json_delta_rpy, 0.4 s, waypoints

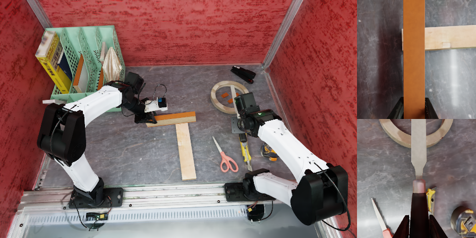R 248 -291 127, 45 -16 -88, -5 -99 15, 22. L 300 77 116, 1 -54 -84, -100 -2 0, 22. Camera -164 -1 848, 53 -3 -85, -4 -100 1

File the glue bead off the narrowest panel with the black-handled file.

{"right": {"position": {"x": 30.6, "y": -43.0, "z": 3.9}, "rotation": {"roll": 0.8, "pitch": -1.4, "yaw": 3.9}, "grip": 0.00}, "left": {"position": {"x": -14.0, "y": 30.2, "z": 47.6}, "rotation": {"roll": 0.9, "pitch": 0.9, "yaw": 3.7}, "grip": 0.00}}
